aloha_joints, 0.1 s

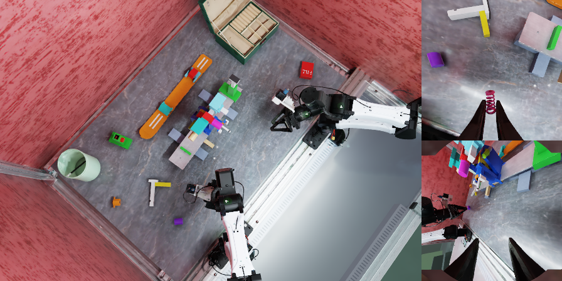R joints 28 25 19 -28 -27 40, 160 -138 137, 45 73 -51, 24 -65 -72, 47. L joints -41 62 40 -54 -21 -66, 193 215 91, 42 13 -90, 43 -90 8, 14. Camera 149 255 1323, 13 -16 -98, -77 -64 0
[-0.719, 1.080, 0.705, -0.943, -0.373, -1.152, 0.16, 0.482, 0.445, 0.340, -0.488, -0.468, 0.707, 0.52]

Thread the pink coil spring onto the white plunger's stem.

[-0.846, 1.177, 0.813, -0.925, -0.421, -1.237, 0.00, 0.482, 0.445, 0.340, -0.488, -0.468, 0.707, 0.52]
